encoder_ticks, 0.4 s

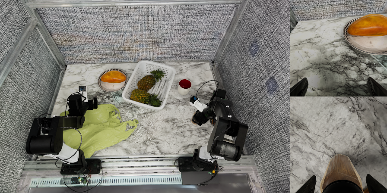R joints -21 81 45 -44 -18 -59, 254 -347 68, 26 22 -94, 64 -77 0, 79. L joints 1 87 25 34 1 5, 386 310 96, 88 0 -47, -3 -100 -6, 93. Camera -183 -37 961, 55 0 -84, -2 -100 -1
1810,2967,2561,1543,1838,1375,79,2065,3036,2330,2439,2057,2102,93

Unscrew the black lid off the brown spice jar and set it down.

1808,2961,2567,1533,1838,1373,80,2059,3033,2325,2444,2052,2099,92
